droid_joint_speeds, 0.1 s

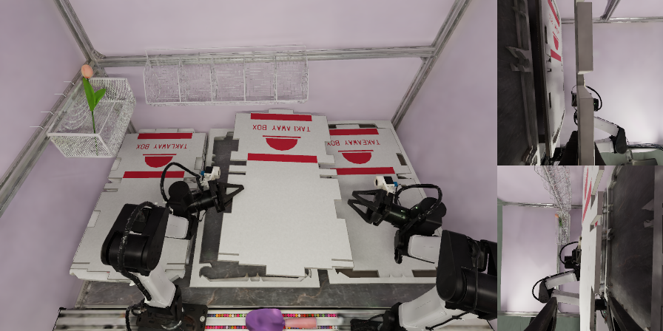R joints -13 94 28 71 -82 93, 325 -212 186, 37 93 1, 4 -1 -100, 49. L joints -3 99 29 73 64 -91, 343 136 174, 40 -92 2, -2 2 100, 7. Camera -93 46 876, 60 8 -79, 9 -100 -3

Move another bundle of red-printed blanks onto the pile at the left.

[0.01, -0.05, -0.01, -0.13, 0.02, -0.05, 0.47, 0.00, 0.00, -0.01, 0.00, 0.00, 0.00, 1.00]
